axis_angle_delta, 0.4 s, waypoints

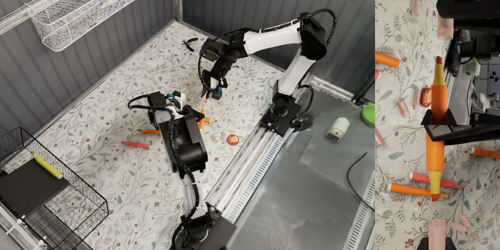R 264 -122 123, 17 49 -85, 79 45 42, 14. L 221 -26 117, -40 -80 -44, -41 -27 87, 14. Camera -95 497 998, 32 -44 -84, -81 -59 0

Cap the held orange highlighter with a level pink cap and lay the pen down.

right position: -0.3 0.8 -0.5; rotation: 0.73 0.68 -0.06 2.1; gripper: 0.0
left gripper: 0.0
